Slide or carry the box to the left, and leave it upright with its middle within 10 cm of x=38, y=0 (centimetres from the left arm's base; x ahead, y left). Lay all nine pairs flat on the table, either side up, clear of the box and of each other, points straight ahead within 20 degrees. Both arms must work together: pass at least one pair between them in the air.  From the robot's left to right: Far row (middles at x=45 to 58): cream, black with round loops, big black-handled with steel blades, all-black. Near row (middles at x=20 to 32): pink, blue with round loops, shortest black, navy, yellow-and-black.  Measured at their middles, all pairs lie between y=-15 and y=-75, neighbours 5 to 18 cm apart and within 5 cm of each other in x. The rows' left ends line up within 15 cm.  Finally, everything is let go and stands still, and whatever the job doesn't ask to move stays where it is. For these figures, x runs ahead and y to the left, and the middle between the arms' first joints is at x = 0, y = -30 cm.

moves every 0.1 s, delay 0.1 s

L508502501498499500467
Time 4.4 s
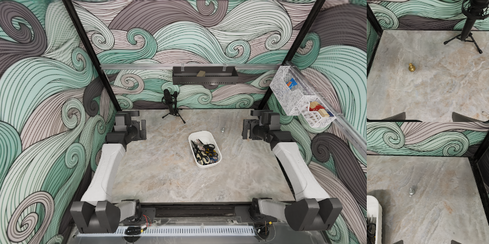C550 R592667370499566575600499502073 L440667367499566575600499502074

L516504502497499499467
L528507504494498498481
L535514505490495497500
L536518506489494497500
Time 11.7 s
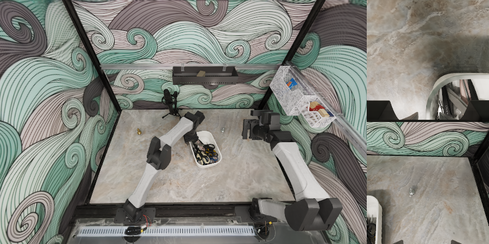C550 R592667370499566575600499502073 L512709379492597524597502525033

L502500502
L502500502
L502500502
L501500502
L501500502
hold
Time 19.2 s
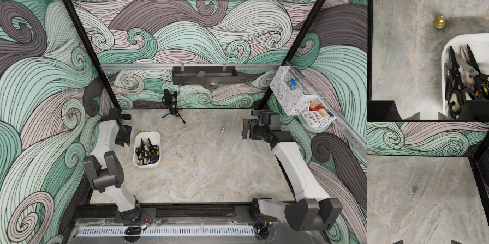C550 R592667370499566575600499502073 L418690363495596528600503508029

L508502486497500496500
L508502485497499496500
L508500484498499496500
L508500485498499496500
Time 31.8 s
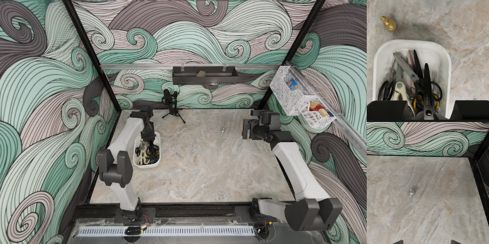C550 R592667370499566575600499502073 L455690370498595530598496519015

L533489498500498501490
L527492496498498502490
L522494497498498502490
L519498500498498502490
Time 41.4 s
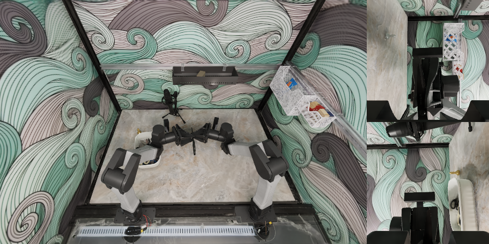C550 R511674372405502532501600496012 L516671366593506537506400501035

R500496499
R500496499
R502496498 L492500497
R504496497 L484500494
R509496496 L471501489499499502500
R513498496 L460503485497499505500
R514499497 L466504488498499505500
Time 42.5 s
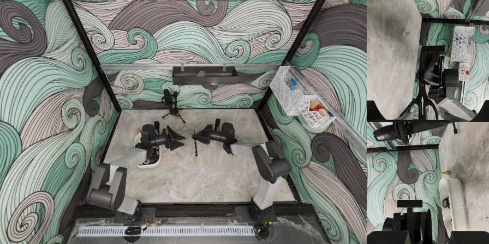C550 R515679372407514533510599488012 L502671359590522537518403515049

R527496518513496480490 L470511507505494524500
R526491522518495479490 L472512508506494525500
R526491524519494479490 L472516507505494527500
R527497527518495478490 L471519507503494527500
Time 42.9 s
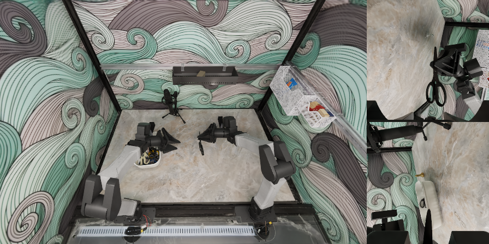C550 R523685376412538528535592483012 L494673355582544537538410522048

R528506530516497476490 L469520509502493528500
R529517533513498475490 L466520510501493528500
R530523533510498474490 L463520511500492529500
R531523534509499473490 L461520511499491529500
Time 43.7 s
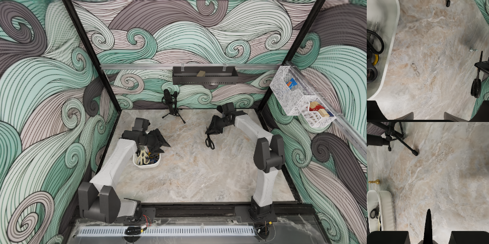C550 R538692388440575527578563498012 L478678352546579540573441534048

R535523532505501472490 L452527510493488530500
R535522532504501472490 L450527508491488530500
R534522531504500472490 L449526507491488530500
R533522530504500472490 L449524506491488530500
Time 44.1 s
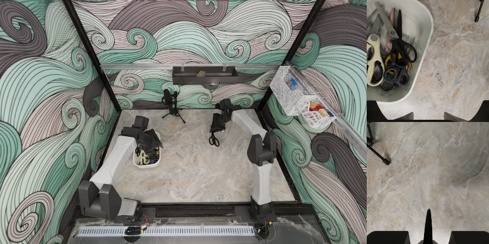C550 R548699397463589528592538500012 L467682353521590539581462545048

R532523528503500472490 L449523505490488530500
R530524527503500472490 L450522504490488529500
R521528523503500478490 L459519504492490524500
R515528519502500484490 L468516503493492518500
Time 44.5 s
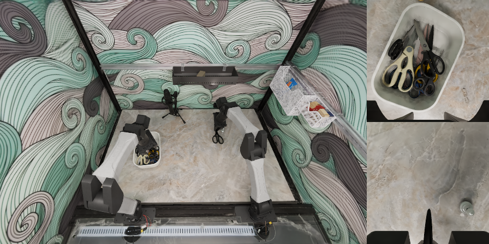C550 R556706404488595530599512501012 L455685353495594533583486554048

R510526515501500489490 L476513503494494513500
R506518513501500493490 L482512503495495510500
R503515510502500496490 L486511502495496507500
R500512508 L488511501494497506500
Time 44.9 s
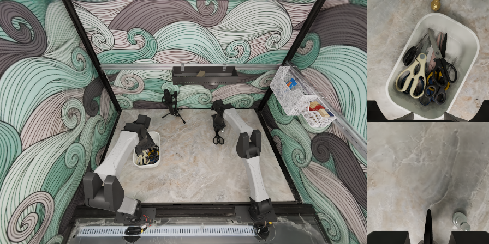C550 R560713408499595530600500502012 L451686353484594532582494557048

R498514506 L490511501494497505500
R499518499 L491511501495497504500
R499520498 L491512501495498504500
R500520497497500500490 L492510501496498503500
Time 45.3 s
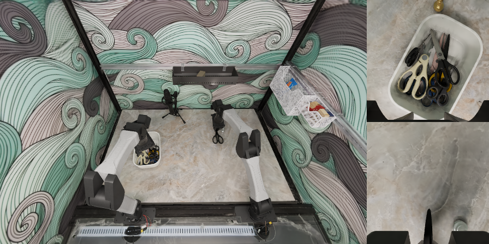C550 R559714410500594534600500502012 L450687353482594530581497558048

R500520498497500500490 L494506500497499502500
R500522496496500500490 L497503499
R500519496497500500490
R500518496496500500490
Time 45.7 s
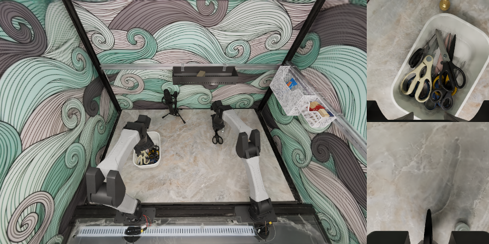C550 R559716411499594534600500502012 L448689353479594527580501560048

R500516495496500500490
R500513497
R500512497
R500512497
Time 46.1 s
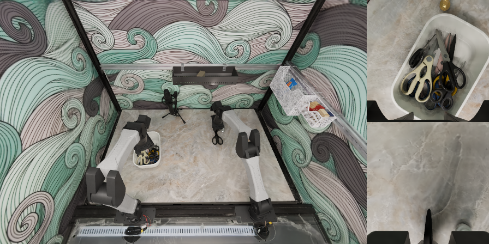C550 R559717411500594534600500502012 L448689353479594527580501560048

R500510497
R500507498
R500503498
R500502499
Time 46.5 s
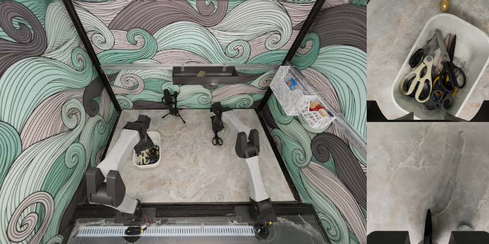C550 R559720410500595532600499502012 L448689353479594527580501560048

R500502499
R500502499
R500502499
R500502499
R500502499
R500502499
R500502499
R500502499
R500502499
R500502499500501500520 L501504506498498499494
R500502499500500500520 L501508512497496498494
R500502499500500500518 L501513525496493497500
R492503498 L502515534495490496500
R491503499 L502513534496490496500
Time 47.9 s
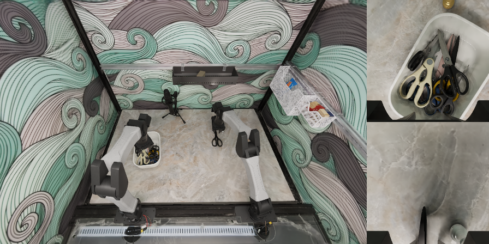C550 R562719410503595532600497501032 L447693357478595520578505562042

R491500500 L502515535496489496500
R491498501 L502515536496488496500
R490497503502499502500 L502515538497488496500
R490487506504499503500 L501519531496489496500
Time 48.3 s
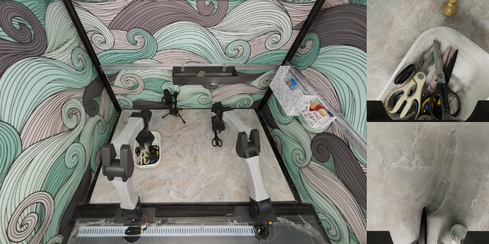C550 R562719410502595532600497501031 L446699369479597511572508569042

R489478508505499503500 L501521526495490497500
R489478508505499503500 L502514517497492497500
R490470508506499503500 L503513509498495498500
R493467506507500503500 L504511504499497498500
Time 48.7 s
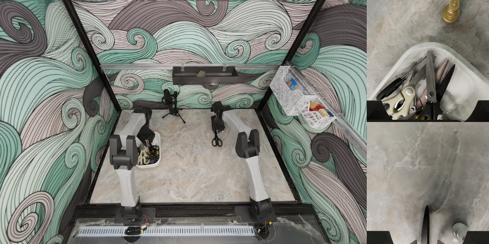C550 R560718410501595531600498502031 L445706376480598503566511574042

R495465506507500502500 L503511503499497499500
R495463506507500502500 L503512500498497499500
R495459506508500502500 L502513500498498499500
R495459509509500503500 L502513500
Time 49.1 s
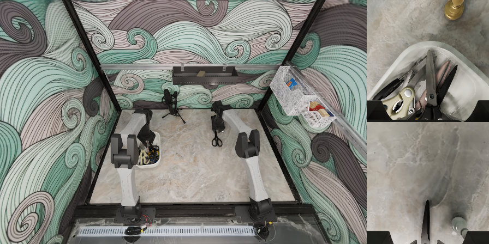C550 R561716408501596529600498502031 L445708375480598501566513574042

R496461506508501502500 L502515500498498499500
R495461508509501502500 L502514498497498499500
R495464509509501503500 L502514497497498499500
R495466509509501502500 L502513498497498499500
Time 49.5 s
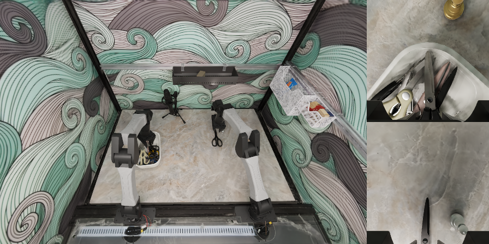C550 R561714408501596529600498502031 L445710376480598500566513574042

R495467509509500502500 L501511498498498499500
R495467510509500502500 L501510498498498499500
R495468509509501502500 L502508499
R496471508508501502500 L502507499
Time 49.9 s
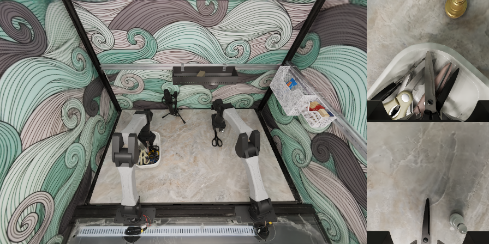C550 R560712409501595530600499502031 L445711376480598499565514574042

R497478505506501502500 L501507500499498501500
R499483504505500501500 L499507502
R500489503503500501500 L499506502
R500496502 L500504503
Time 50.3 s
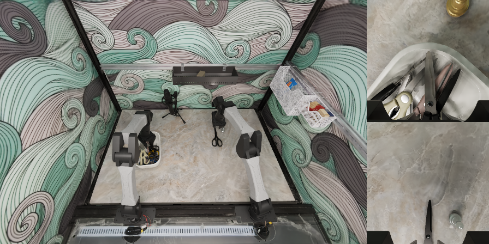C550 R559706410499594535600500502031 L445713376480598497565515575042

L500501503
R501503500 L500501503
R501503500 L500501503
R501503500 L500501503
R501503500 L500501503
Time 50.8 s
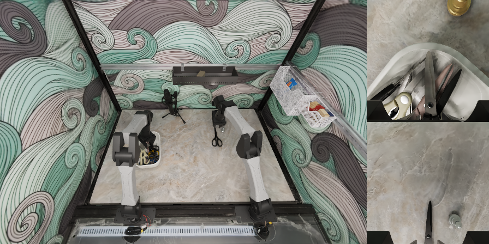C550 R559705410499593536600501502031 L445713375480598497565515575042

R501503500 L500500503
R501503500 L500499503
R501503500 L500499503
R501503500 L500498503
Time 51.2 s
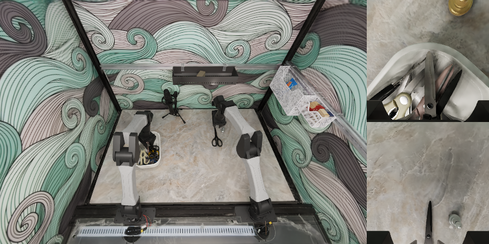C550 R559705410499593536600501502031 L445714376480598496564516575042

R500503500 L499499502
R500503499
R500503500
R500503499
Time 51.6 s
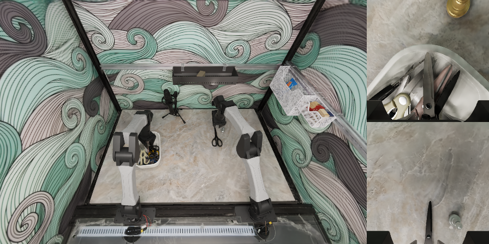C550 R559705410499593536600501502031 L445713376480598497564515576042

R500503499
R500503499
R500503499 L500500500501501501460
R500503499 L499500500501501501460
R500503499 L499500498500501501474
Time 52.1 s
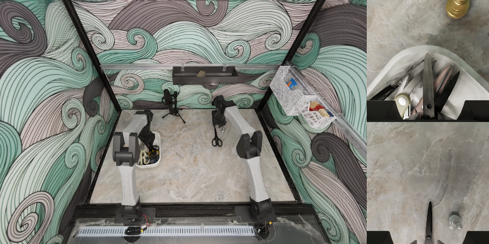C550 R559705410499593537600501502031 L445713376480598498564515576027

R500503499 L500500499500501501476
R500503499 L500500499500500501476
R500503499 L500500499500500500476
R500502499 L500494500502500500490
R500502499 L500488501504500500490
R500502499 L501475503507500500490
R501502499 L501462505510500500490
R500502499 L501447509513500500490
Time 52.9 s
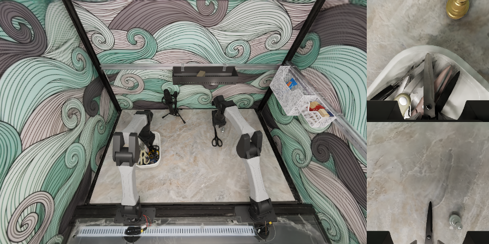C550 R559705410499593536600501502031 L445713377480598498564514576025

R500502499 L501437512516500500490
R500502499 L510436509514504499490
R501502499 L520440501511507499490
R500502499 L527455487505511499490
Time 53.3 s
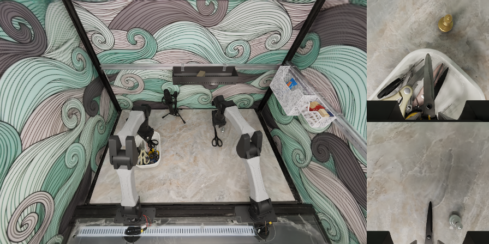C550 R559705410499593536600501502031 L445699379480598509564507576025

R500502499 L534469474499514499490
R500502499 L531478468496514499490
R501502499 L533480471498515498490
R501502499 L533481473499515497490
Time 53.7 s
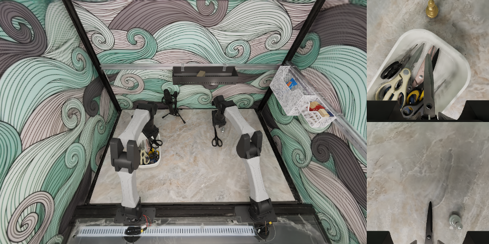C550 R559705410499593536600501502031 L455692374480598510573508568025

R500502499 L532481473499515497490
L529483476499513497490
L524484478500511497490
L520486480500509496490
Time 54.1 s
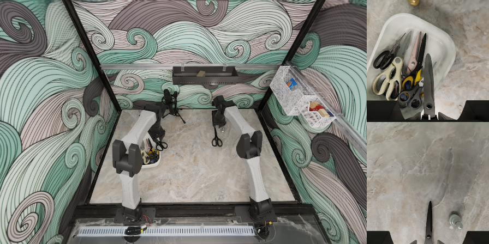C550 R559705410499593536600501502031 L464689369482597513582508557025

L517486482499508496490
L515486484499507496490
L514487485499506497490
L514486486500506496490
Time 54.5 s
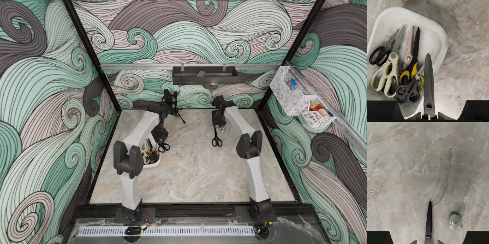C550 R559705410499593536600501502031 L468688367482598513585509551025

L514488488500505496490
L513490489500505496490
L512491490499505496490
L509491491499504496490
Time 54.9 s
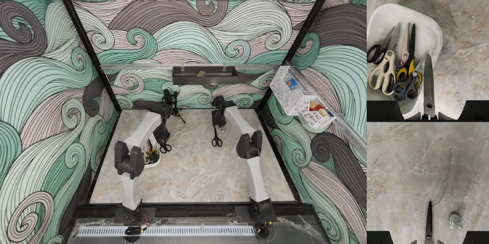C550 R559705410499593536600501502031 L470688366483598513587509548025

L508491492500503496490
L507491492500503496490
L507491492500502496490
L507491492500502496490
L507491492500502496490
